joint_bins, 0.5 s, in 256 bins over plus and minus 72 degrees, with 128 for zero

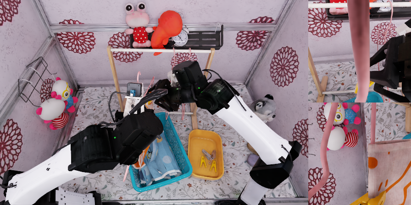R joints 45 101 121 -55 -12 69, 301 61 397, 41 72 -56, -7 -59 -80, 51. L joints -73 73 101 -63 -61 -32, 211 98 467, 96 -13 -26, -13 -99 -1, 4. Camera -130 61 886, 64 -1 -77, -2 -100 -1

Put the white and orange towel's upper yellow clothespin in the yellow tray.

128 128 127 128 128 128 143 128 128 128 128 128 128 0
